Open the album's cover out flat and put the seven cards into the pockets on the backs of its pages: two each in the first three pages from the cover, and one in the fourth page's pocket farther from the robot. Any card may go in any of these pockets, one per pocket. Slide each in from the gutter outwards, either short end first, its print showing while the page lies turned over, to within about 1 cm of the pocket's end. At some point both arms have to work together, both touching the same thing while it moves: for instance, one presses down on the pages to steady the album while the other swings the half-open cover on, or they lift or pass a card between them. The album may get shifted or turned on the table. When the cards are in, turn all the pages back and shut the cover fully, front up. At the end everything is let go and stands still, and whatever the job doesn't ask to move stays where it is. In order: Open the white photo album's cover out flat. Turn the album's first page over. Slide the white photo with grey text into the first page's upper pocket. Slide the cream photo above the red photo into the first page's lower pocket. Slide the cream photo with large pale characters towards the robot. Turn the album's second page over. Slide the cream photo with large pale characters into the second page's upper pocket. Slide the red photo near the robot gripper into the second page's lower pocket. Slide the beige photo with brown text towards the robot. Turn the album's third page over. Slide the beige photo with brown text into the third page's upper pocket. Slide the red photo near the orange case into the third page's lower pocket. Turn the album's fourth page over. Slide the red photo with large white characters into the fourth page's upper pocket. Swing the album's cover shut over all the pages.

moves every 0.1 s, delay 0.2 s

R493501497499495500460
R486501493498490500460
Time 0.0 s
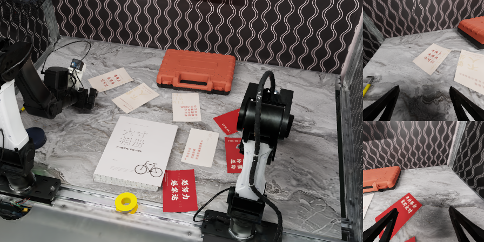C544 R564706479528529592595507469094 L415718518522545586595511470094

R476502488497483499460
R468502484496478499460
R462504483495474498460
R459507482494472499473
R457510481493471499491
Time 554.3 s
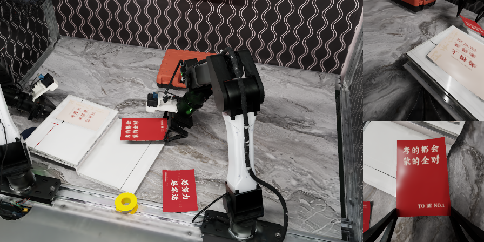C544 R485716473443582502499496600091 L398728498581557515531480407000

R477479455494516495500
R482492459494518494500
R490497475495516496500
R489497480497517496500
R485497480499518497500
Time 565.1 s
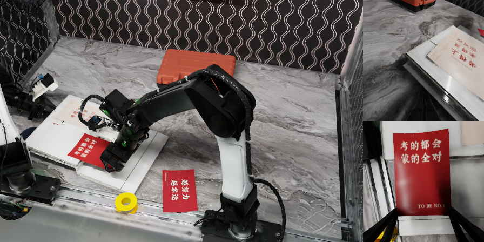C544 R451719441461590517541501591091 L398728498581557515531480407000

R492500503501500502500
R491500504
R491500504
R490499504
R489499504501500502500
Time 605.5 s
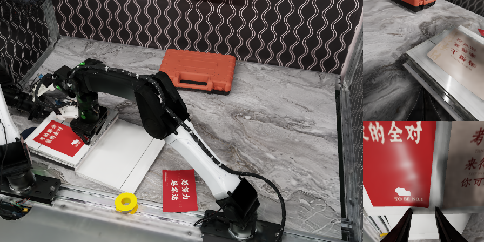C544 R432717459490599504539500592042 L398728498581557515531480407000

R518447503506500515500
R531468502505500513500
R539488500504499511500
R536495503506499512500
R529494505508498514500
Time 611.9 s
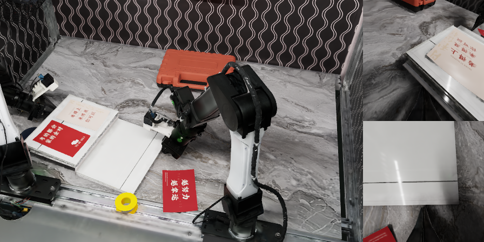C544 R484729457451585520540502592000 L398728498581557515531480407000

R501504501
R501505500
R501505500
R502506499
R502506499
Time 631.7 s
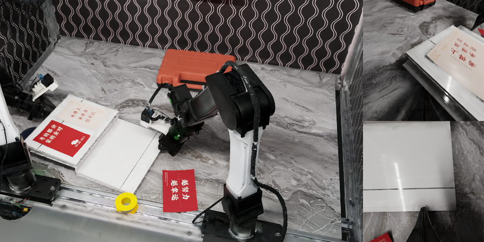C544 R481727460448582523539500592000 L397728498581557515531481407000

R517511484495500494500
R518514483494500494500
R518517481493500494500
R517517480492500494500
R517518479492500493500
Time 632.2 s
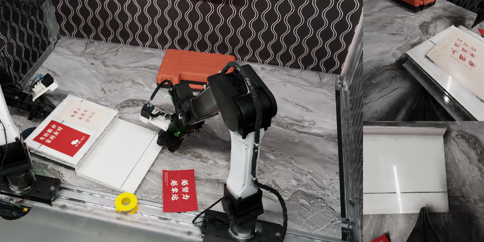C544 R481725462446580525539497592000 L397728498581557515531481407000

R517518478492500493500
R517518479492501493500
R517518478491501493500
R517518478491501493500
R516516481492501493500
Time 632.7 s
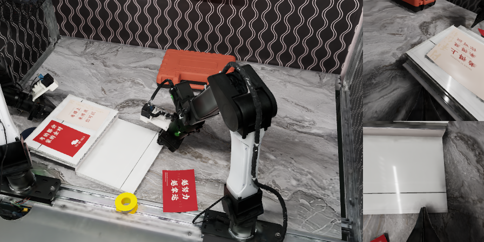C544 R481725462446580525539497592000 L397728498581557515531481407000

R512511486494501494500
R509507491496500496500
R506504495498500497500
R503503497
R501502499
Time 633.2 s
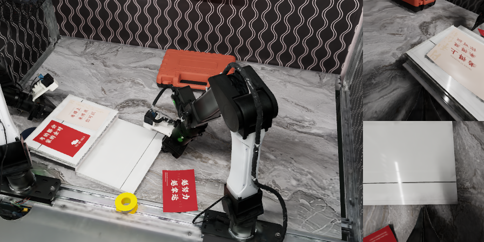C544 R484728457450584520539501592000 L398728498581557515531480407000

hold
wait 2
R499501500
R499503500
R499504501
R498505502
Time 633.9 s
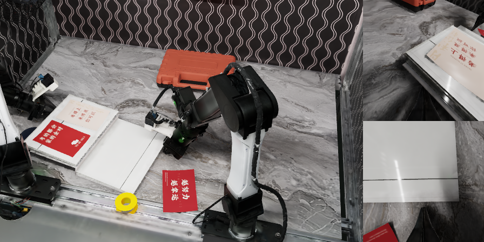C544 R485729457451585520539501592000 L398728498581557515531480407000

R498506503
R497508502
R497510502
R497511501
R497511501
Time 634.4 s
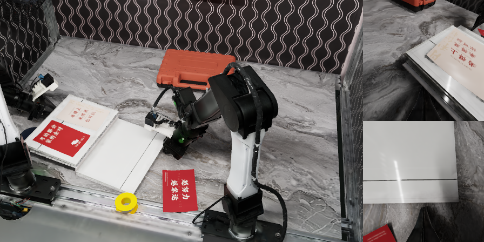C544 R485730457451584521539500592000 L398728498581557515531480407000

R496510501
R496510500
R497511499
R497510498497501499500
R497509497496501499500
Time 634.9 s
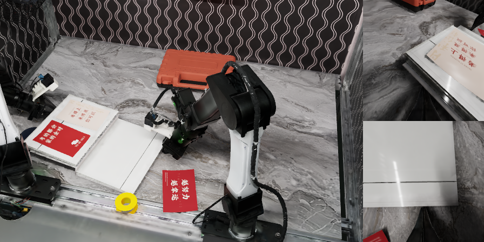C544 R484730459450584522539499592000 L398728498581557515531480407000

R497509497496501498500
R497509497496501498500
R496509497496500498500
R496509498496501499500
R496509498496501499500
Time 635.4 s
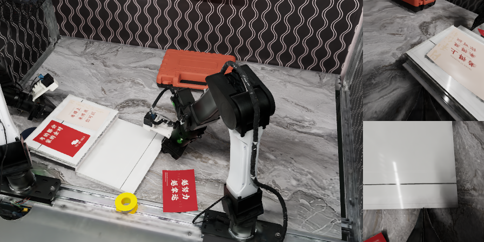C544 R483730459450583523539499592000 L398728498581557515531480407000

R496509498496501499500
R496508498496500499500
R495508499496500499500
R494508499496500499500
R494507499497500499500
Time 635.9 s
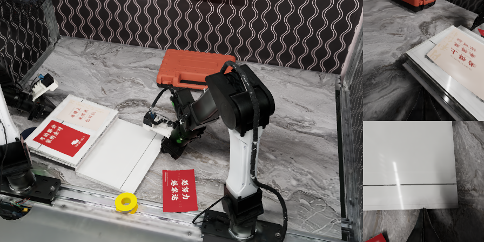C544 R483730459450584522540499592000 L398728498581557515531480407000

R494507499497500499500
R494507499
R494506499
R495506499
R494505499
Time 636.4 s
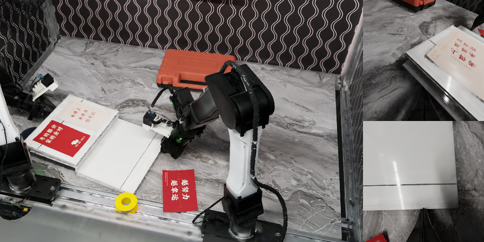C544 R483730459451584522540499592000 L398728498581557515531480407000

R500500500500500500500
hold
hold
hold
hold
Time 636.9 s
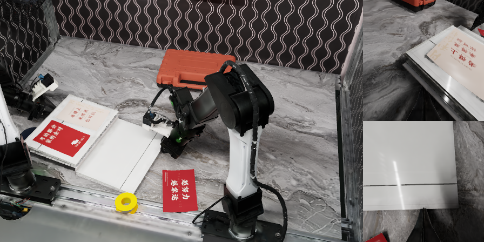C544 R483730459451584522540500592000 L398728498581557515531480407000

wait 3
R500500499501500504500
R501499497502500508500
R502498497503499512500
R501498495503499514500
R500498496503499514500
R498498497504499514500
R497500498502499510500
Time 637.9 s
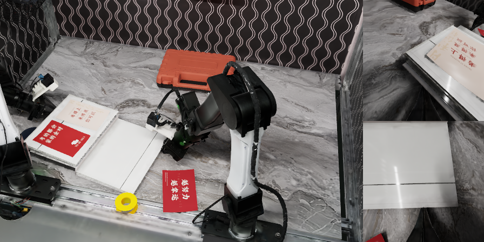C544 R484730459441576526540499592000 L398728498581557515531480407000

R496500499500499507500
R495502500499499504500
R495502500498499503500
R496502500498500502500
R497502500498500502500
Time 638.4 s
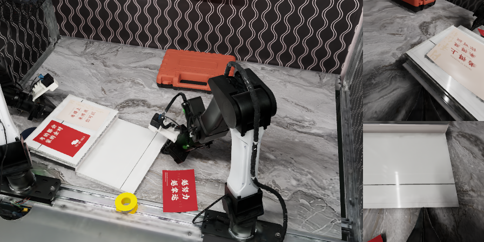C544 R483730459435571528539499592000 L398728498581557515531480407000

R497502501497501502500
R496502501
R496502501
R496501501
R496501501
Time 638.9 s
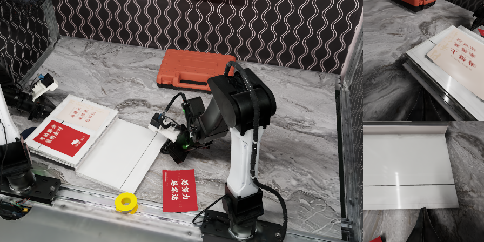C544 R483730459435571528540500592000 L398728498581557515531480407000

R496501501
R496501501
R496501501
R500500500500500500500
hold
hold
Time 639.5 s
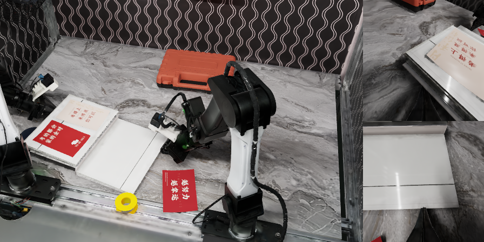C544 R483730459435571528540500592000 L398728498581557515531480407000

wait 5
R500500500
R499499500500500501500
hold
R499498500500500502500
R499497500
R499496500500500504500
R499495500501500505500
R499494500501500506500
R498493500502499508500
R498491501503500510500
R498490502505500515500
R498490502507500519500
R498490503506500516500
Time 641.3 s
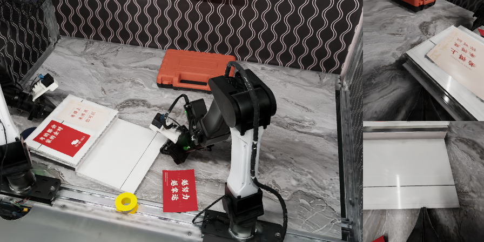C544 R482729458430565530540501592000 L398728498581557515531480407000

R496488505506499512500
R496488505504499507500
R497490504503500505500
R500494503501500503500
R500496502
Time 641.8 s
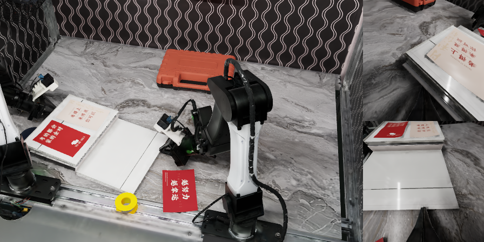C544 R482728458423555532539501592000 L398728498581557515531480407000

R501497501
hold
hold
hold
hold
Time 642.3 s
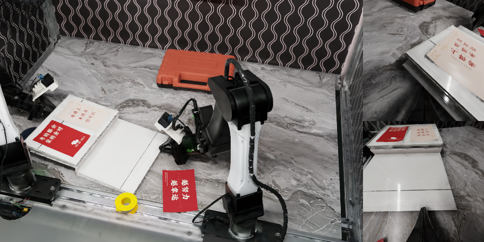C544 R482727459422553532539502592000 L398728498581557515531480407000

R503500499499500496500
R505500497497500492500
R506501497495500486500
R506502500494500481500
R506506500492500476500
R506512495489500473500
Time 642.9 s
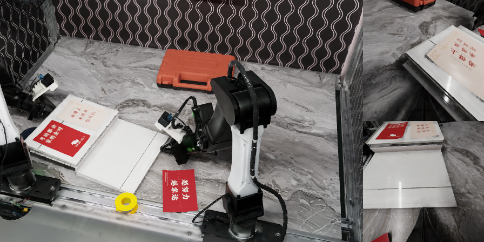C544 R483726459426559531540502592000 L398728498581557515531480407000

R508515492489500474500
R510515492490500475500
R511514493493500481500
R509512494495500487500
R508511495497500491500
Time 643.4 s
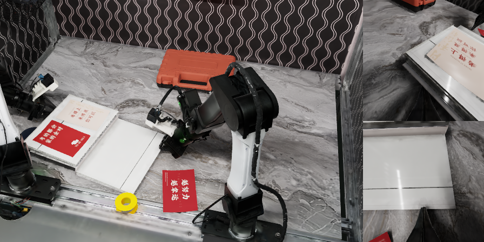C544 R482727459442578523540502592000 L398728498581557515531480407000

R505509496498499493500
R503506498499499494500
R502505498499499495500
R501504499500499496500
R501503500500499497500
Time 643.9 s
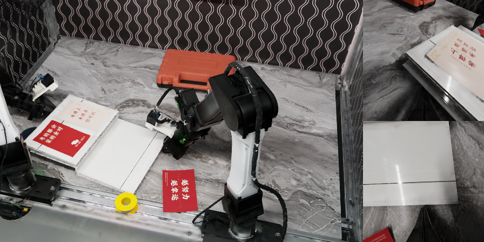C544 R484729458446581522541503591000 L398728498581557515531480407000

hold
hold
hold
R499500500
R498502500
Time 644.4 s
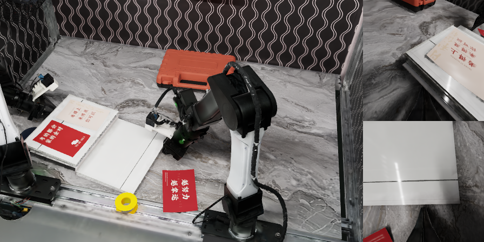C544 R484730458448583521540502592000 L398728498581557515531480407000

R498504500
R499505501
R500504500
R500504499
R500504498
R500504499
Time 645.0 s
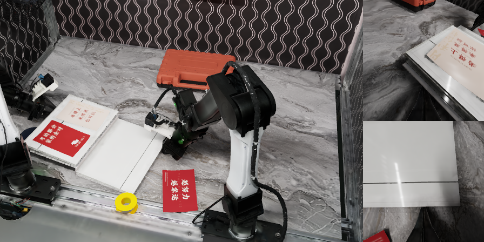C544 R484730458448583521539501592000 L398728498581557515531480407000

R499505499
R499505499
R499505499
R499505499
R499505498
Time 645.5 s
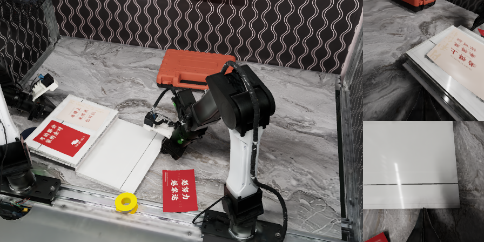C544 R483730459447582522539500592000 L398728498581557515531480407000

R498504499
R497503499
R497503499
R496503500
R495502500
R494502500
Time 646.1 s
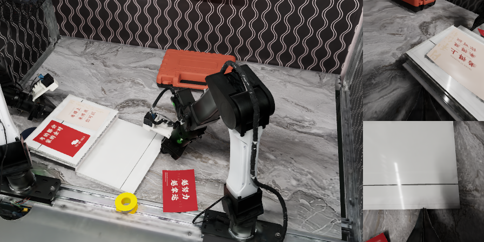C544 R483730459448583521539500592000 L398728498581557515531480407000

R494501501
R494500501
R494499501
R494500501
R494499501
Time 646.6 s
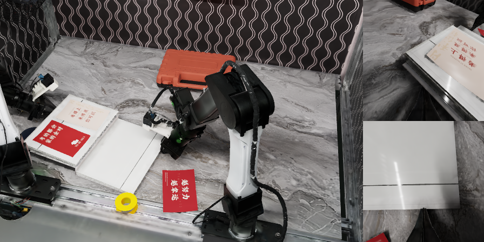C544 R483730459450584521540501592000 L398728498581557515531481407000

R494499501
R494499501
R500500500500500500500
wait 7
R499499500501500503500
R499497500502500506500
R499495500504500510500
R498492500506500515500
R498490500508500519500
R498487500509499522500
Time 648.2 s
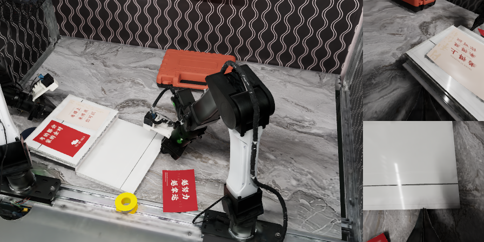C544 R483730459446581523540501592000 L398728498581557515531481407000

R497485500510499524500
R496482500510499525500
R495480503511499525500
R494479504511499525500
R495478504511499523500
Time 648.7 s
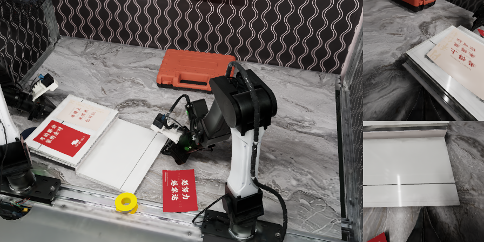C544 R483729457428563529540502592000 L398728498581557515531480407000

R495477504511499522500
R495477504510499518500
R497478504508500515500
R498481503506500511500
R500486501504500508500
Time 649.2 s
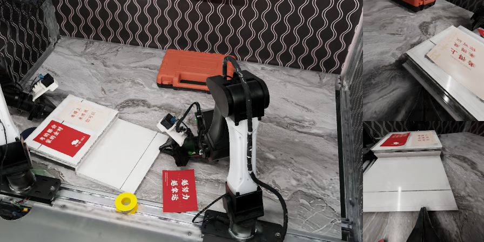C544 R481726458417544534539502592000 L398728498581557515531480407000

R502491499502500505500
R504495497500500503500
R504497497
R503497497
R501497499
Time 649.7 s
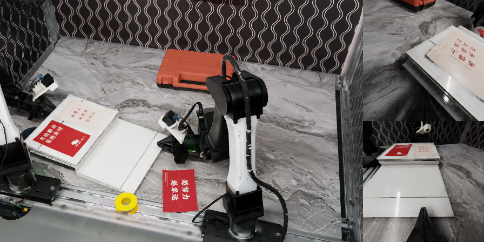C544 R481723459415539535539501592000 L398728498581557515531480407000

R501497500
R501497501
R500497501
R500498501
R500498500
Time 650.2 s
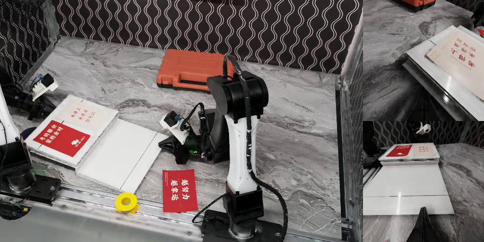C544 R481723459414538535539502592000 L398728498581557515531480407000

hold
hold
hold
hold
hold
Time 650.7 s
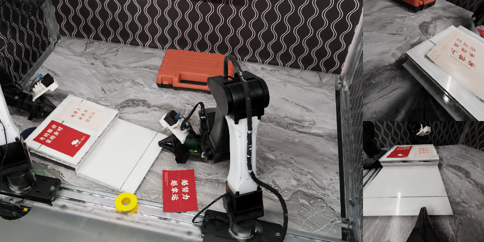C544 R481722459414537535539502592000 L398728498581557515531480407000

R500499500494504502540
R499496500488507504540
R499493500482509506540
R499492501479511506540
R498494500476512506540
R498496500475513506528
R499499501474513506512
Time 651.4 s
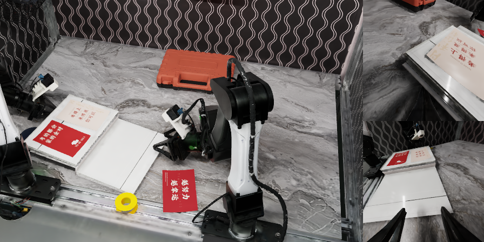C544 R481718459415537537546519587081 L398728498581557515531480407000

R499500502474513506505
R499501503474513506500
R498501504475513506500
R497500505476514507500
R497501506476514507500
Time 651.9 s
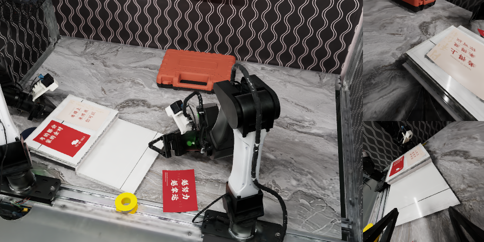C544 R481717457417541536554548570092 L398728498581557515531480407000

R497500506477514507500
R497499507477514507500
R497497507478513507500
R497497507478513507500
R497498507478513507500
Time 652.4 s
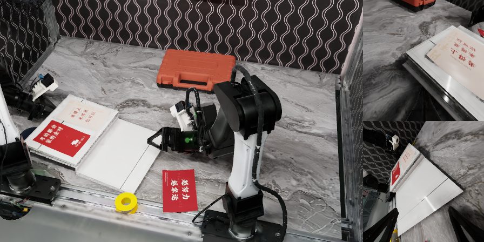C544 R481718457418545536557570543092 L398728498581557515531480407000

R497499506478513507500
R497499506478513507500
R496498506478513507500
R496497506478513507500
R496497506478513507500
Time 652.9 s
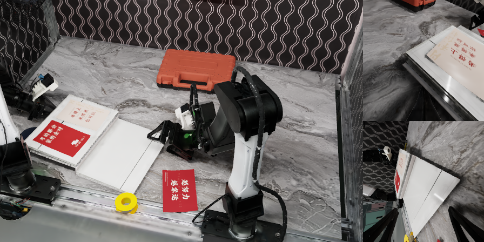C544 R480719457419548534555583513092 L398728498581557515531480407000

R497497506478513506500
R497498506478513506500
R497497506485510504500
R497497506491507502500
R497497506497504501500
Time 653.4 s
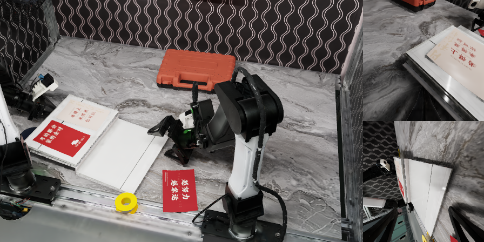C544 R480719457420551532547586482092 L398728498581557515531480407000

R497496507
R498496507
R497495507
R498496507
R498496506
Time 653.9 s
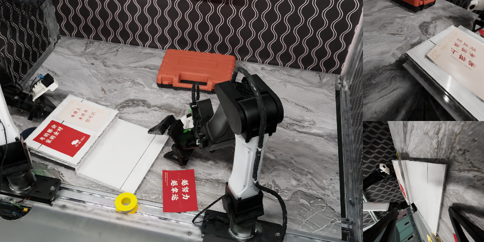C544 R480719457420551532546586477092 L398728498581557515531480407000

R499498504
hold
hold
hold
R500502500
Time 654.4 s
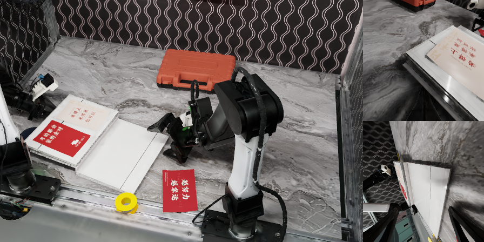C544 R479718459421551533546586478092 L398728498581557515531480407000

R500505500
R500506500
R500508499
R501509498
R501508497
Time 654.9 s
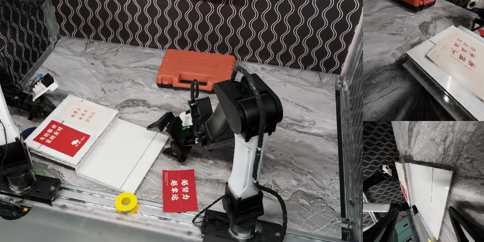C544 R479718459420550534545587479093 L398728498581557515531480407000

R501509497
R501509496
R502511496
R502511496
R502511495
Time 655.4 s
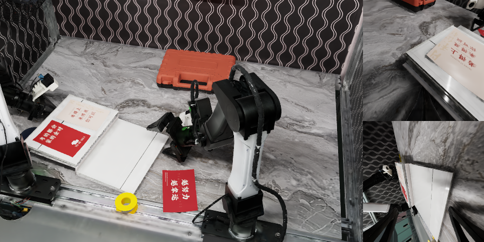C544 R479718460420549535545587480093 L398728498581557515531480407000

R502511495497499499500
R502511495
R502511495497499499500
R502510495
R502508495
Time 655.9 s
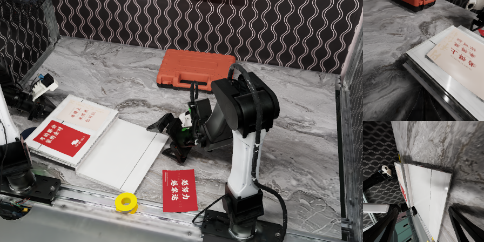C544 R479720460420550534545587479093 L398728498581557515531480407000

R502508495
R502508495
R502508495
R502507495
R502505495
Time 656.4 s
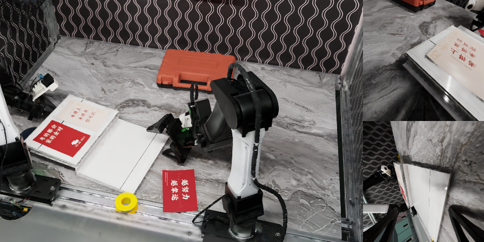C544 R479720460420550534546587479093 L398728498581557515531480407000

R502505495
R501505495
R501505495
R501505496
R500500500500500500500
